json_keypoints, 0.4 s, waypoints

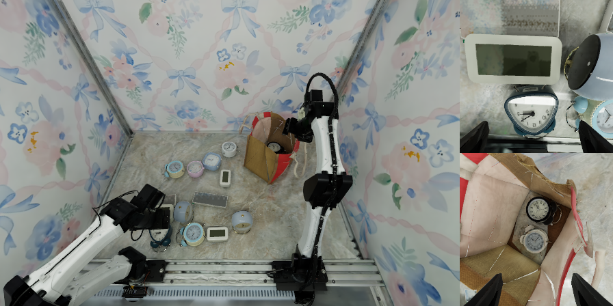R 476 -309 264, 42 14 -90, -21 -94 -25, 73. L 153 247 113, 25 0 -97, 7 -100 1, 92. Camera -120 -42 884, 63 0 -78, 0 -100 0
{"right": {"points": [425.7, -326.5, 371.8, 485.5, -265.5, 275.6, 465.8, -352.9, 252.5]}, "left": {"points": [123.0, 246.3, 228.8, 156.9, 191.0, 113.4, 148.9, 302.5, 111.8]}}

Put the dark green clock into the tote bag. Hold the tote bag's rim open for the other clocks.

{"right": {"points": [407.5, -339.9, 384.7, 474.0, -280.9, 293.3, 444.6, -356.2, 263.8]}, "left": {"points": [117.8, 245.3, 216.5, 133.1, 190.5, 97.0, 122.1, 301.7, 96.8]}}
